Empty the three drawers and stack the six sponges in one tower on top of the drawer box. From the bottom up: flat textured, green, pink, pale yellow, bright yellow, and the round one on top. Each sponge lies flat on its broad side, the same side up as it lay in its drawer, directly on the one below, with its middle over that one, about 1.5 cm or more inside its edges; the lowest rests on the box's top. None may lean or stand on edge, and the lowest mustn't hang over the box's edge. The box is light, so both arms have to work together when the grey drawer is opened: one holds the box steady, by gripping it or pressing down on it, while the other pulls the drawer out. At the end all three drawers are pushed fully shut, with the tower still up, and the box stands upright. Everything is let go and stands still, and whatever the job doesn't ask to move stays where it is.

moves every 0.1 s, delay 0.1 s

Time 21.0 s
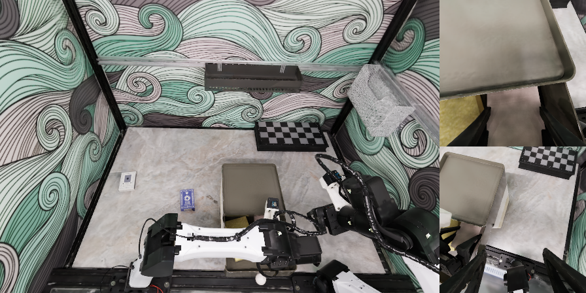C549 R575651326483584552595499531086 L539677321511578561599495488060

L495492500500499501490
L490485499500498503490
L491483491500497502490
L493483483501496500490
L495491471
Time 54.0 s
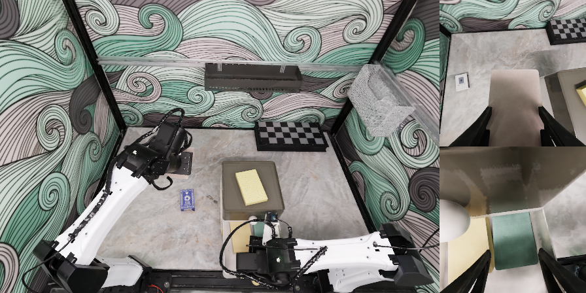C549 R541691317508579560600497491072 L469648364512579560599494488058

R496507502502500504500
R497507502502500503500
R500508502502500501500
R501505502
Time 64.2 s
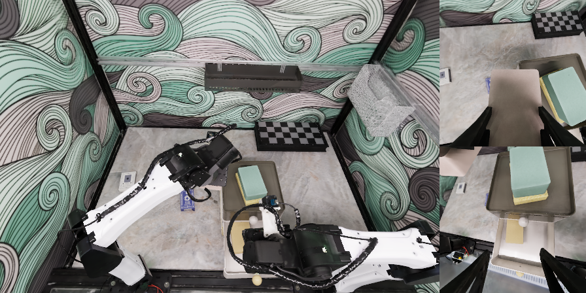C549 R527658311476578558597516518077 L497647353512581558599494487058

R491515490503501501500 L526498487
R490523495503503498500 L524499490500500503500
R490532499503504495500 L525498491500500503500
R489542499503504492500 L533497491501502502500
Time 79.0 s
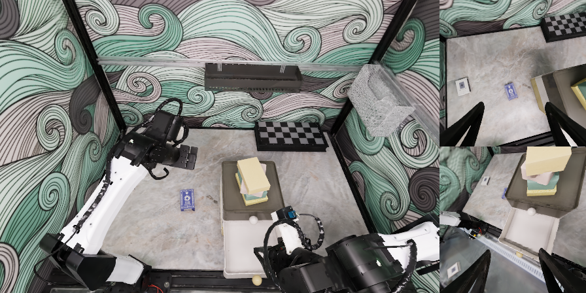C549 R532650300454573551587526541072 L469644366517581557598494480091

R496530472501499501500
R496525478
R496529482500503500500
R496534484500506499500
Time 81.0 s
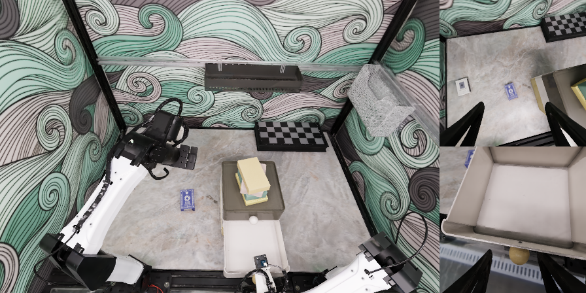C549 R529694290483578561598504522068 L469644366517581557598494480091

R490491549526495505500
R491491542524495504500
R491490542524495503500
R491489543525496503500
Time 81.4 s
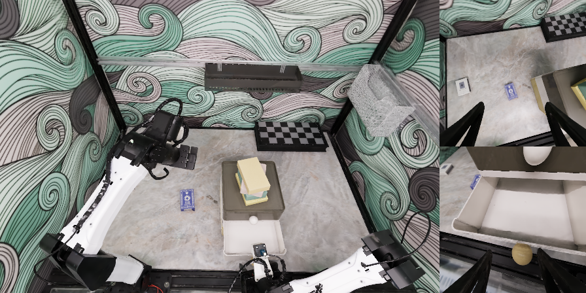C549 R528694302479565573597505524068 L469644366517581557598494480091

R493490537522497502500
R494491536521498501500
R494491535520498501500
R499494537519499500500
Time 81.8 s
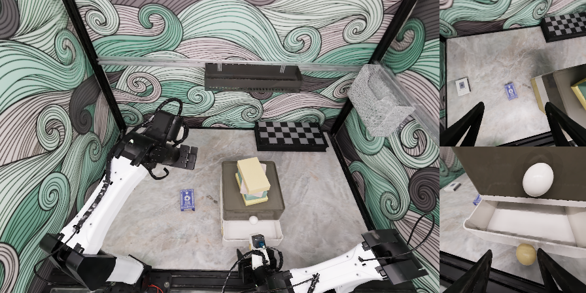C549 R526693314476552582597505525068 L469644366517581557598494480091

R501495534517499499500
R500496528512498498500
R500498523507498497500
R503498520505500496500
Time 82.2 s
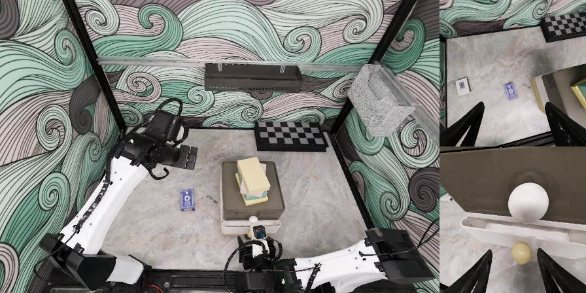C549 R527693324476543587597503525068 L469644366517581557598494480091

R507501518503502496500
R506503512502501496500
R505504506501500496500
R504504502501499496500
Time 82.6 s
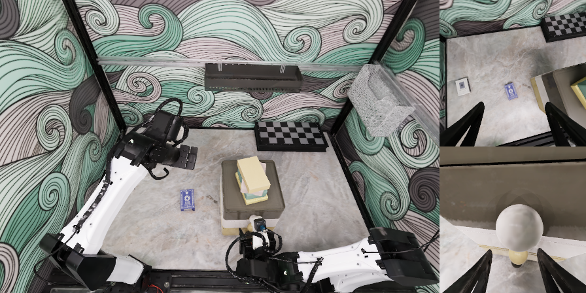C549 R528692329479541589597502522068 L469644366517581557598494480091

R503505501501499496500
R511506493501502497500
R519507484501505498500
R513508477501504499500
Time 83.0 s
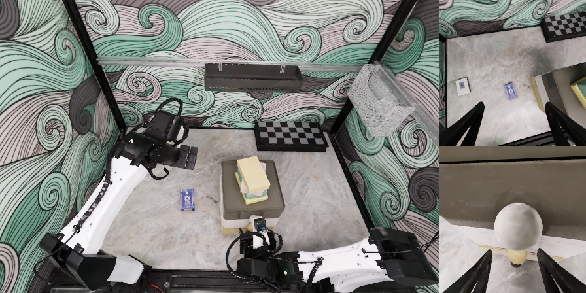C549 R529693329479541589598502522068 L469644366517581557598494480091

R503507475502501500500
R497512482502501502490
R496517488502501502490
R498514494503501501494
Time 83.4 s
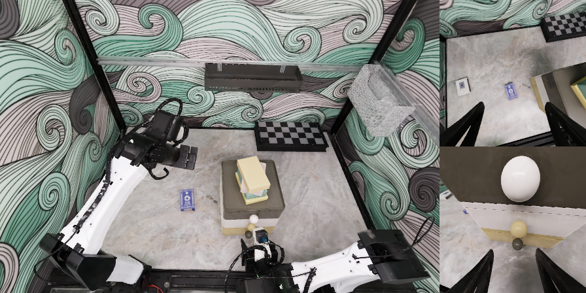C549 R530696322478542588597503523064 L469644366517581557598494480091

R499514496503500500485
R501513498504500500485
R503516498504500498492
R504516499504500497500
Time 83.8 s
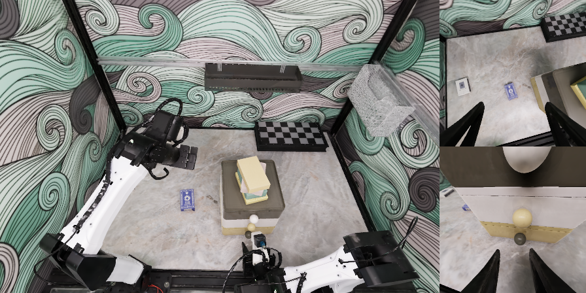C549 R529702320479543588598504522044 L469644366517581557598494480091

R504513499504500497500
R504510499504499498500
R504510499504499497500
R505510500504499497500
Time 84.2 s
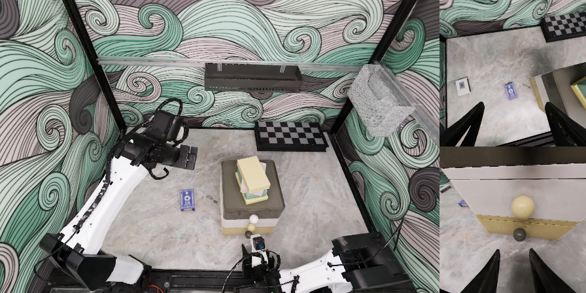C549 R529706320479543588598503522044 L469644366517581557598494480091

R504510500504499496500
R505508500504499497500
R504505500504500497500
R504503500504499497500
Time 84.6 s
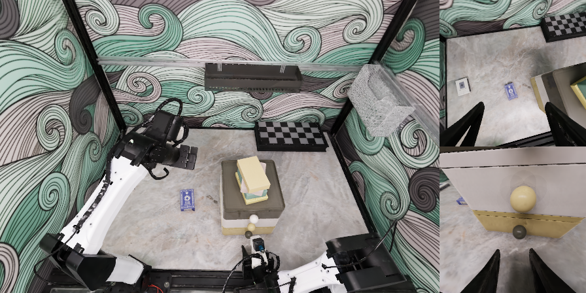C549 R529708320479543588598503522044 L469644366517581557598494480091

R504502500504499497500
R504501500504499497500
R505501500504499496500
R505501500504500496500
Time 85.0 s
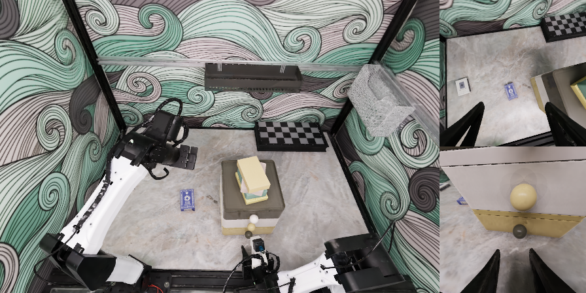C549 R529709319479542588597503522044 L469644366517581557598494480091

R504500501503500497500
R503500501
hold
hold
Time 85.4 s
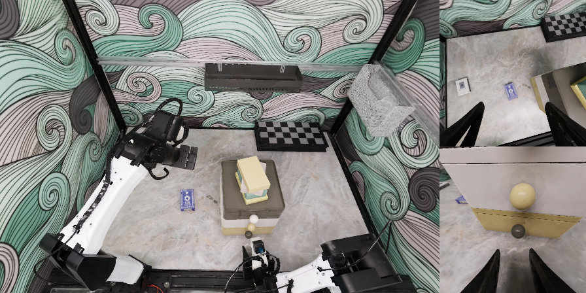C549 R530709319480540589597500522044 L469644366517581557598494480091

hold
hold
hold
hold
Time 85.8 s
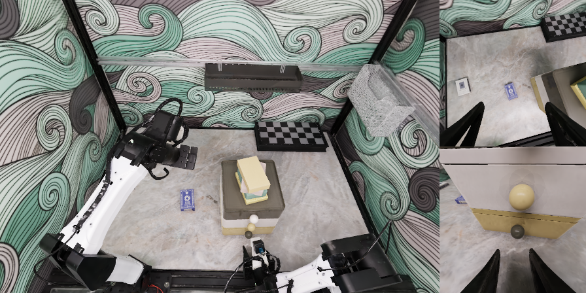C549 R530709320480540590597499522044 L469644366517581557598494480091

R489500508499497502507
R479500516500493503507
R481500522499494504505
R481497522498495505500
R486497518497497505500
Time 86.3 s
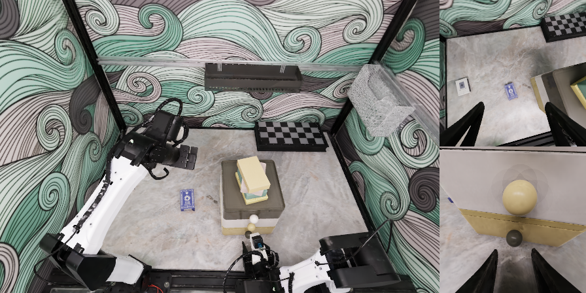C549 R531711324480539590597496523051 L469644366517581557598494480091

R494500516497499504500
R494500510497499504500
R492499504497498504500
R489498500498497504500
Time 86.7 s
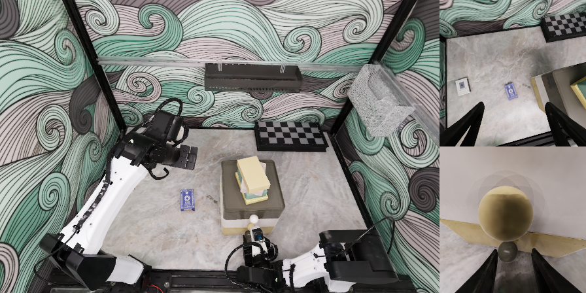C549 R532712330482539590597494522051 L469644366517581557598494480091

R490498500498498505500
R491498500497498505471
R491498500497498505471
R492498500498498504485
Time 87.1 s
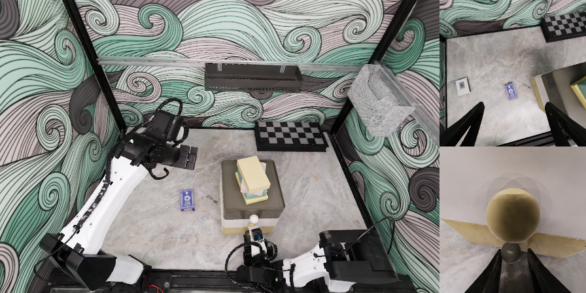C549 R531711330480540590597496523033 L469644366517581557598494480091

R495498500499499502495
R495498500499499502495
R496498499499499502495
R496498499499499502505
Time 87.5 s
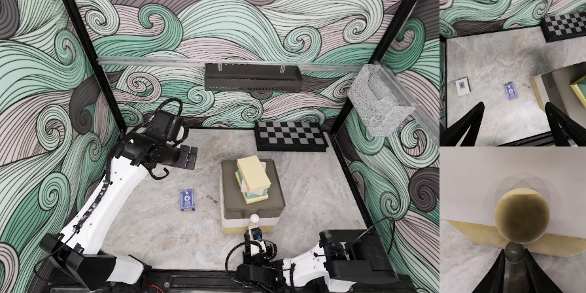C549 R530712331480540589597497524028 L469644366517581557598494480091

R496498499
R506501489499502500500
R517504479499505498500
R518505474495505496500
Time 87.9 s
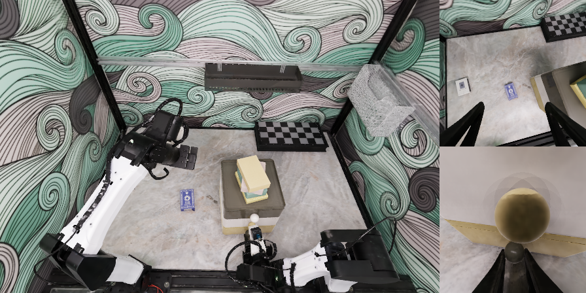C549 R530712329480541589597497524028 L469644366517581557598494480091

R518506475492505495500
R519506476489505494500
R519506474487505493500
R520506469484505492500
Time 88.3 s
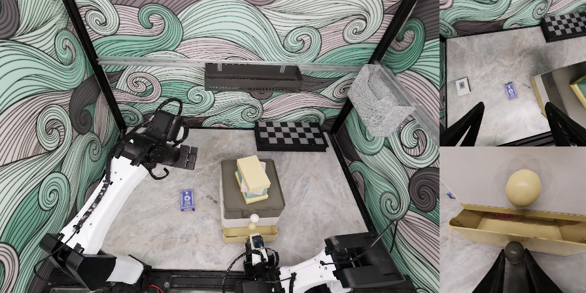C549 R531712322481546587597498523028 L469644366517581557598494480091

R520506464482505491500
R520506458479505490500
R519505454478505489500
R518505466483504490500
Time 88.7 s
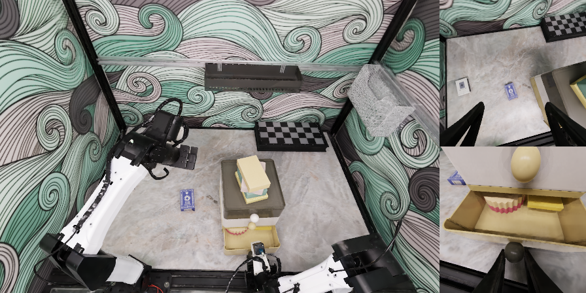C549 R532712310483562577598500522028 L469644366517581557598494480091

R515504467485504491500
R513503469486503492500
R512502470487502493500
R508501474490502494500
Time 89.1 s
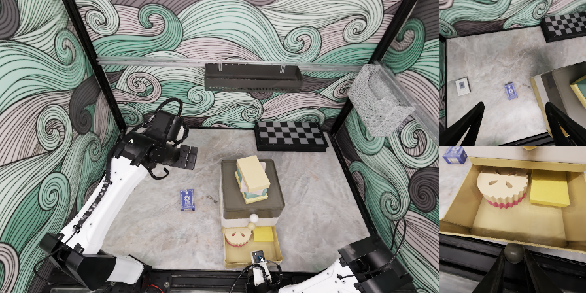C549 R532712300485572568598500522028 L469644366517581557598494480091

R506500478493501496500
R504500483496501497500
R503499486
R502499488501501499500
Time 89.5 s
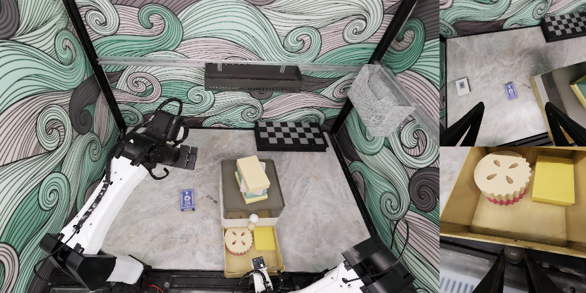C549 R532712292486579560597500523028 L469644366517581557598494480091

R502499490502501499500
R501499492503501499500
R501499493504501499500
R500499491504501499500
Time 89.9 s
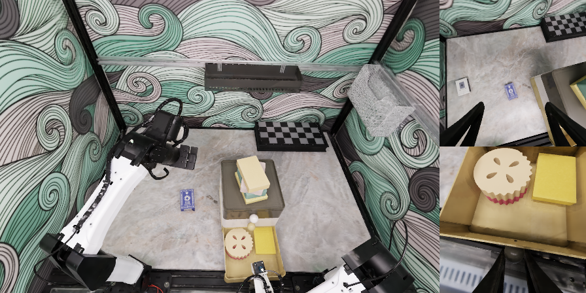C549 R532712289486580558597500524028 L469644366517581557598494480091

R501499492503500499500
R501499495503500499500
R502499497503500499500
R501499498503501499500
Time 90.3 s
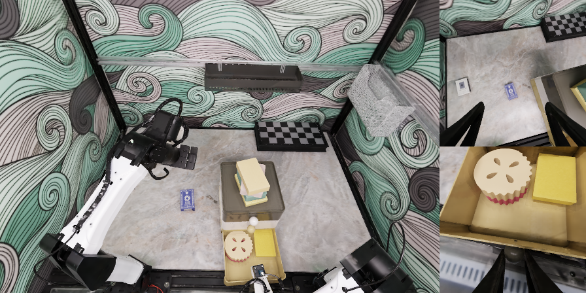C549 R532712287485580559597500524028 L469644366517581557598494480091

R501499498503501499500
R501499499503501499500
R501499499503501499500
R502499500503500499500
